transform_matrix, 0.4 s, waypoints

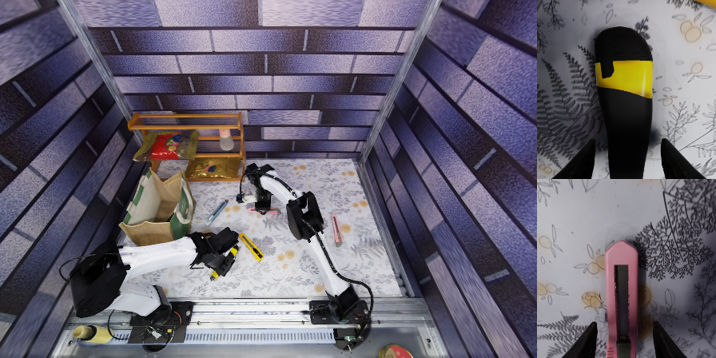R 409 -39 25, 2 0 -100, 100 -2 2, 50. L 159 115 21, 15 -9 -98, -53 -85 0, 58. Camera -136 -59 880, 64 0 -76, -1 -100 0
right matrix: 0.015 1.000 0.015 0.409 1.000 -0.015 0.004 -0.039 0.004 0.015 -1.000 0.025; gripper: 0.050
left matrix: 0.835 -0.530 0.148 0.159 -0.522 -0.848 -0.093 0.115 0.175 0.000 -0.985 0.021; gripper: 0.058

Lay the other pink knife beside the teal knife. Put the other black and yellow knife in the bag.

right matrix: 0.016 1.000 0.005 0.407 1.000 -0.016 -0.007 -0.038 -0.007 0.005 -1.000 0.014; gripper: 0.046
left matrix: 0.836 -0.532 0.133 0.158 -0.525 -0.847 -0.088 0.115 0.159 0.004 -0.987 0.017; gripper: 0.053
